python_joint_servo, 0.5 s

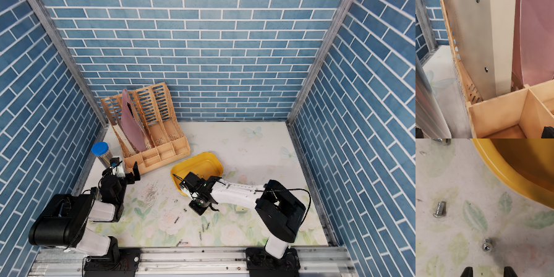R joints 56 98 61 -38 1 2, 201 -22 48, 15 19 -97, 79 -61 0, 27. L joints -1 88 11 64 -8 0, 361 323 118, 97 12 -20, 12 -99 -3, 93. Camera -122 -51 901, 63 -1 -77, -1 -100 1
right.servo_j([0.975, 1.718, 1.061, -0.667, 0.013, 0.043])
right.gripper.move(0.027)
left.servo_j([-0.010, 1.530, 0.199, 1.125, -0.147, -0.003])
left.gripper.move(0.093)

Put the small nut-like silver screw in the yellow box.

right.servo_j([0.980, 1.729, 1.050, -0.646, 0.019, 0.053])
